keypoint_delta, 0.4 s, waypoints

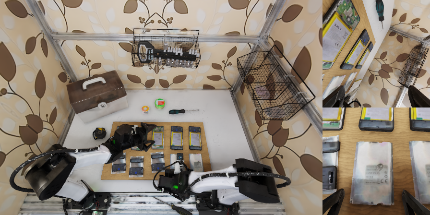R 91 859 255, 1 78 62, 100 1 -3, 88. L -35 753 409, 79 36 49, 11 -88 47, 90. Camera 894, 1 79 61, 100 -1 0

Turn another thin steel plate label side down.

R497512503498503499507500498 L500501500501499502498506497
